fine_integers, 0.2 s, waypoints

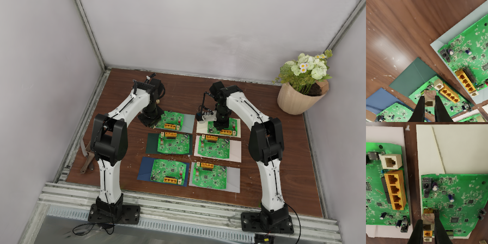R 406 -123 53, -2 -1 -100, 100 -6 -2, 15. L 380 189 89, 1 -2 -100, 72 -70 2, 15. Camera -149 36 959, 54 2 -84, 5 -100 2
40639,-12251,5333,-22828,-21536,365,1501,38013,18872,8857,28736,12171,-6,1470

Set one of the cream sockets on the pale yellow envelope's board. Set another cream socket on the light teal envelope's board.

40765,-12149,5537,-22877,-21548,275,1192,39324,17956,8950,27108,15943,-92,1150
